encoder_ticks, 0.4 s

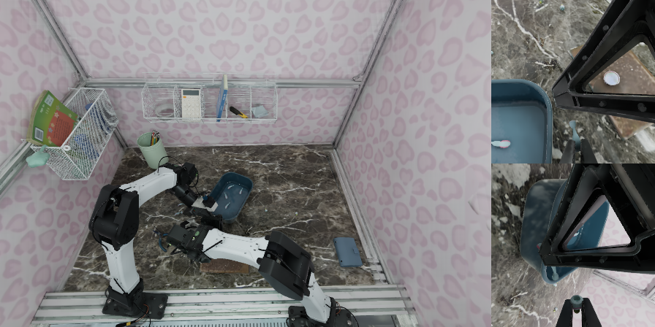R joints 71 118 91 -50 58 -23, 271 52 124, 84 -17 -52, 54 5 84, 9. L joints -16 113 82 -67 47 101, 288 92 95, -30 -67 -67, -92 40 1, 8. Camera -91 -70 877, 64 5 -76, 7 -100 0
2857,3394,3080,1478,2710,1785,9,1868,3334,2986,1280,2578,3196,8

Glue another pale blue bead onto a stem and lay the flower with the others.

2857,3396,3049,1482,2699,1780,0,1865,3339,2994,1273,2595,3200,0
